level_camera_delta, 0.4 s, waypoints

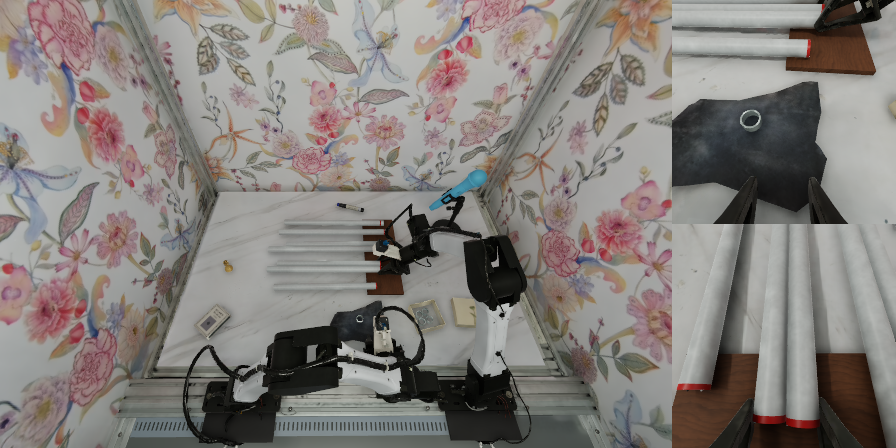R 154 858 517, -73 68 -1, 1 2 100, 43. L 115 848 273, -7 59 81, 100 1 8, 37. Camera 887, 0 77 63, 100 0 0

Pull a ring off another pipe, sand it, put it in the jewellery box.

R505499498500499501517 L500500500500500500501
